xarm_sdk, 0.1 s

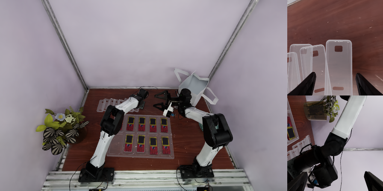R 364 -62 264, 2 100 -1, 2 1 100, 94. L 503 66 50, 54 9 -84, -20 -95 -24, 68. Camera -127 56 903, 65 -5 -76, -4 -100 3
right.set_servo_cartesian([364.4, -62.0, 264.4, 90.6, -1.1, 178.7])
right.set_gripper_position(847)
left.set_servo_cartesian([502.7, 65.6, 50.3, -164.3, -29.8, -20.1])
left.set_gripper_position(617)

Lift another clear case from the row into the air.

right.set_servo_cartesian([364.4, -61.9, 264.4, 90.6, -1.1, 178.7])
left.set_servo_cartesian([498.9, 65.7, 35.8, -164.1, -28.1, -20.1])
left.set_gripper_position(623)
